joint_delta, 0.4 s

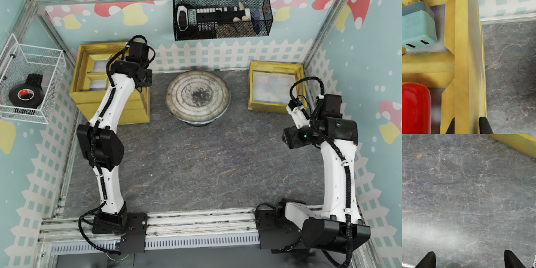R joints -11 66 74 -75 -11 -25, 241 -319 239, 40 11 -91, 27 -96 0, 56. L joints -14 120 121 -58 -18 -7, 520 237 215, 55 19 -81, 5 -98 -20, 14. Camera -121 2 979, 45 -1 -89, -2 -100 0

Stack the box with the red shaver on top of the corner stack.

R500500500500500500499 L501491489496499497498
